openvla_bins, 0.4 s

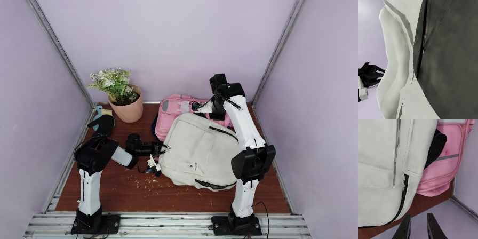R 174 -23 818, 3 29 96, 15 -95 28, 18. L -55 159 886, 100 0 8, -7 40 91, 30. Camera 876, -1 -64 -77

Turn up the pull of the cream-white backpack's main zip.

128 128 128 128 128 128 56 129 129 127 128 129 129 0
